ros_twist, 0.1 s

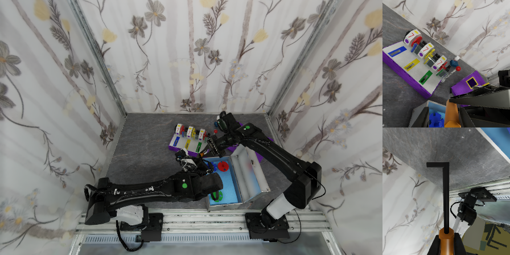R 243 7 256, -9 74 -66, -76 -48 -43, 15. L 208 43 280, 94 -7 -32, 14 -80 58, 32. Camera -127 73 901, 63 -1 -77, -1 -100 1

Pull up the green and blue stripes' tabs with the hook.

right_twist: {linear: {x: 0.007, y: 0.003, z: -0.005}, angular: {x: -0.01, y: 0.02, z: -0.03}}
right_gripper: {position: 0.000}
left_twist: {linear: {x: 0.006, y: 0.000, z: -0.007}, angular: {x: 0.00, y: 0.00, z: 0.00}}
left_gripper: {position: 0.032}
